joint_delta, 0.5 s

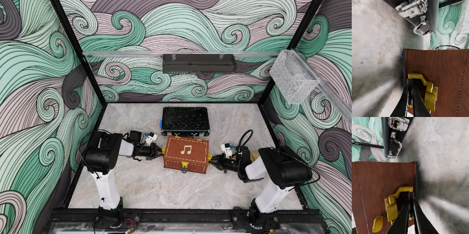R joints 9 100 16 46 -47 53, 276 -137 32, 42 80 -42, -9 -43 -90, 10. L joints -8 112 42 10 60 -27, 320 113 31, 14 -90 -42, -8 -43 90, 10. Camera -139 40 871, 65 1 -76, 0 -100 0

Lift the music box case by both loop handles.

R438371511321460440490 L547451539342521577490
